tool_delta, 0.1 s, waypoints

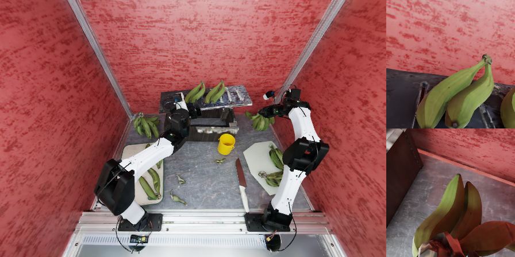R 446 578 614, -29 71 65, 92 3 39, 26. L -26 439 527, 8 -4 100, 95 -30 -9, 90. Camera 797, 1 77 63, 100 -1 0

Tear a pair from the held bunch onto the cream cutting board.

R495506507499498500489 L500501500499500500501
